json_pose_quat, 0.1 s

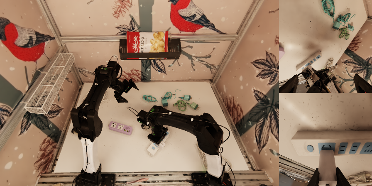R 186 -43 80, -16 -17 -97, 75 -67 -1, 28. L 402 113 246, 7 -62 -78, 46 -67 58, 92. Camera -119 68 882, 64 0 -77, -1 -100 -1
{"right": {"position": [0.186, -0.043, 0.080], "rotation": [0.047, 0.906, 0.406, -0.111], "gripper": 0.028}, "left": {"position": [0.402, 0.113, 0.246], "rotation": [0.329, 0.914, 0.235, -0.046], "gripper": 0.092}}

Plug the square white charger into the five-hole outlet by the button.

{"right": {"position": [0.186, -0.043, 0.064], "rotation": [0.047, 0.907, 0.403, -0.112], "gripper": 0.000}, "left": {"gripper": 0.093}}
